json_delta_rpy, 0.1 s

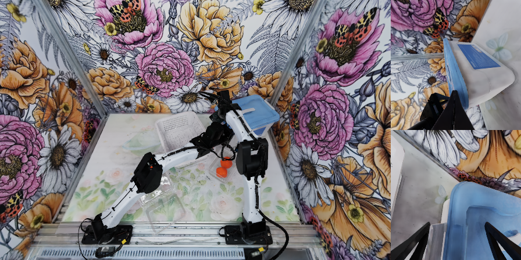R 576 -226 175, 66 -7 -75, 43 -79 44, 94. L 443 -276 187, 59 -77 -25, -15 20 -97, 0. Camera -123 -68 867, 64 -1 -76, 0 -100 1

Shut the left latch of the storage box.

{"right": {"position": {"x": -0.1, "y": -0.2, "z": -0.4}}}
